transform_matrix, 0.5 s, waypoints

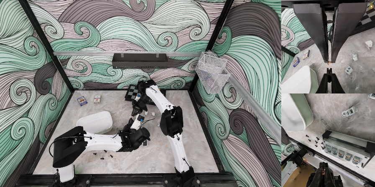R 343 -24 172, -31 53 -79, -4 -84 -54, 6. L 307 -10 153, 96 14 -26, -2 -83 -55, 7. Camera -123 -65 854, 69 -1 -72, 0 -100 1
right matrix: 0.950 -0.043 -0.310 0.343 0.133 -0.840 0.525 -0.024 -0.283 -0.540 -0.792 0.172; gripper: 0.006
left matrix: 0.294 -0.023 0.956 0.307 -0.534 -0.833 0.144 -0.010 0.793 -0.553 -0.257 0.153; gripper: 0.007

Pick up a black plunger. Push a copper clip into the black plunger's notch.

right matrix: 0.948 -0.043 -0.315 0.337 0.135 -0.842 0.522 -0.021 -0.288 -0.537 -0.793 0.167; gripper: 0.000
left matrix: 0.295 -0.024 0.955 0.307 -0.535 -0.833 0.144 -0.010 0.792 -0.553 -0.259 0.151; gripper: 0.000
